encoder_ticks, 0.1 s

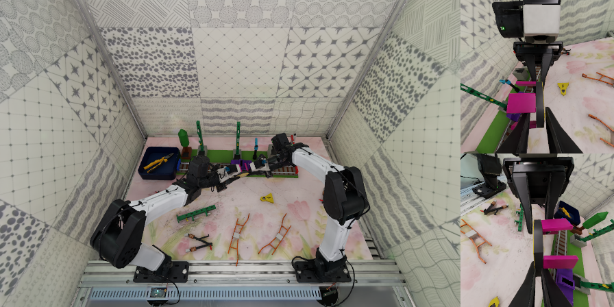R joints 18 109 85 -46 -59 -92, 343 -37 178, -11 88 -47, 89 30 35, 10. L joints -30 84 46 13 31 37, 319 20 199, 41 -84 -35, -89 -29 -35, 24. Camera -135 44 878, 64 0 -76, 0 -100 0
2253,3291,3012,1526,1374,1005,10,1704,2999,2575,2191,2400,2467,24

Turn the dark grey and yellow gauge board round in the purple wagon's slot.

2250,3291,3012,1536,1387,1012,0,1731,2947,2552,2142,2412,2478,24
